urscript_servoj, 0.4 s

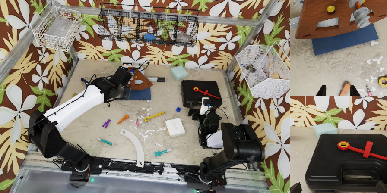R joints 0 88 9 68 -2 -2, 354 -288 100, 98 6 -20, 6 -100 2, 95. L joints -35 83 74 -48 -17 -20, 332 138 197, 58 -5 -81, -17 -98 -6, 33. Camera -158 2 876, 57 2 -82, 8 -100 3
servoj([0.0084, 1.5360, 0.1575, 1.1948, -0.0314, -0.0337]) # right
rq_move(0) # right
servoj([-0.6032, 1.4537, 1.2960, -0.8407, -0.2892, -0.3418]) # left
rq_move(167) # left

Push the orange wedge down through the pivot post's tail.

servoj([-0.5503, 1.3196, 1.0201, -0.6646, -0.1235, -0.1331]) # left
rq_move(168) # left
